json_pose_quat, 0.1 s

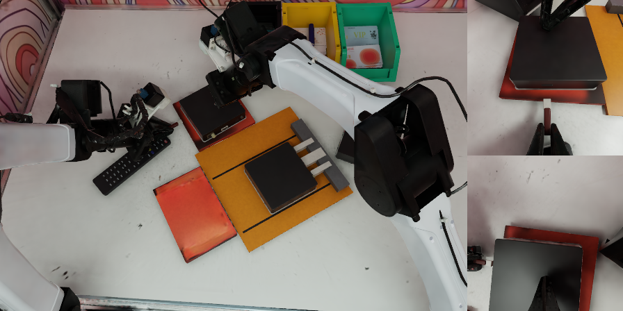R 458 81 55, 24 50 -83, 59 -76 -28, 0. L 388 190 26, 42 -66 -62, -83 -56 3, 6. Camera 18 3 696, 42 6 -91, 2 -100 -5
{"right": {"position": [0.458, 0.081, 0.055], "rotation": [0.213, -0.916, -0.277, -0.197], "gripper": 0.000}, "left": {"position": [0.388, 0.190, 0.026], "rotation": [0.215, 0.796, -0.419, 0.379], "gripper": 0.006}}

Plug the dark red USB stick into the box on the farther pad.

{"right": {"position": [0.457, 0.081, 0.052], "rotation": [0.212, -0.917, -0.276, -0.194]}, "left": {"position": [0.389, 0.189, 0.027], "rotation": [0.217, 0.793, -0.420, 0.383], "gripper": 0.000}}
